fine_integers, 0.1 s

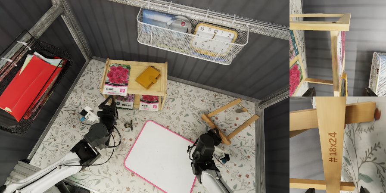R 468 -292 62, 80 -41 -45, -37 26 -89, 48. L 420 209 225, 97 20 -14, 14 2 99, 55. Camera 232 -1 807, 40 13 -91, 30 -95 0
46808,-29173,6154,-11227,19744,-11729,4845,42033,20935,22472,12079,14714,12849,5481

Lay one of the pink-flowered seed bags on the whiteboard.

46951,-29511,6217,-10896,19798,-11944,4696,41946,20729,22353,12135,14701,12820,5544
